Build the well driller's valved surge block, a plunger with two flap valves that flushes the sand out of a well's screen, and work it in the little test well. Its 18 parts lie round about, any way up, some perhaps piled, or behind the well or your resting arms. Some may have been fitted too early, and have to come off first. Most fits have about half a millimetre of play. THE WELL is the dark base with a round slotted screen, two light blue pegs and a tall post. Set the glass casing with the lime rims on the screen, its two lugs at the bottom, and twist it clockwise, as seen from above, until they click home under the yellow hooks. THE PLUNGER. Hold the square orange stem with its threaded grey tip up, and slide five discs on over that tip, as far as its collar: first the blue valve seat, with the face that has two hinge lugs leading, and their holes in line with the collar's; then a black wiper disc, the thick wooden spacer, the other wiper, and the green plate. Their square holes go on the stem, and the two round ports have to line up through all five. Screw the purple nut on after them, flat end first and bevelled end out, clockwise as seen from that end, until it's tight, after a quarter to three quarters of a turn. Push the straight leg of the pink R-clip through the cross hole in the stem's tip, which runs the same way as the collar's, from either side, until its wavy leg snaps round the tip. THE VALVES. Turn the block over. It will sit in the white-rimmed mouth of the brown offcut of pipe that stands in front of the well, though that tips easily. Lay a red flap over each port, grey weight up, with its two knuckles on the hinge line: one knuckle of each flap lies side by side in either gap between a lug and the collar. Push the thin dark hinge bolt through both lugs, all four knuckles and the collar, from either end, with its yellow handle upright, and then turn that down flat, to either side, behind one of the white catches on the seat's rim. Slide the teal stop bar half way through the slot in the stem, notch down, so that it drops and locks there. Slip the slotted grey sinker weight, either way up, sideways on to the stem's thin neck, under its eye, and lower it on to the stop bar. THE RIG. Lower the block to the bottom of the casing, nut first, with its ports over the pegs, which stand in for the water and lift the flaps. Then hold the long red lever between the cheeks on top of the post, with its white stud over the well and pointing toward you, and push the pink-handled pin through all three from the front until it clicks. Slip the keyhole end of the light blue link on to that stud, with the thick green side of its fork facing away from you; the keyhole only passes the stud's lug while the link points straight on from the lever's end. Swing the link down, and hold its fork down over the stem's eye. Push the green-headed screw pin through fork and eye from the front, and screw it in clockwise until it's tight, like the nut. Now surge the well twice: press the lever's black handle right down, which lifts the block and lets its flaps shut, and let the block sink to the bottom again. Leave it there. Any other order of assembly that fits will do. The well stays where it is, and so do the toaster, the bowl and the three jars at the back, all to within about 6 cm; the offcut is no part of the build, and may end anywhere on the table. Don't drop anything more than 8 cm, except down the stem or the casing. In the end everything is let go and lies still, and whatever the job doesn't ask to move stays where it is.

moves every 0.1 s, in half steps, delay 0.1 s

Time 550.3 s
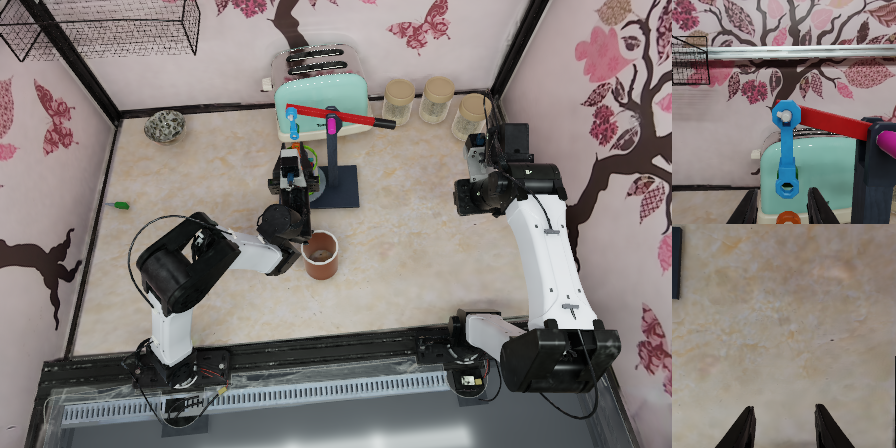C563 R563677354494590543599501512040 L472666383494470595600500507029

R475494521510510527500 L426530500489474485500
R473496522508510529500 L418530503489470483500
R473498522508510531500 L416536505487468483500
R471500520508510531500 L418540503485468485500
R471502520508510531500 L418542503485470485500
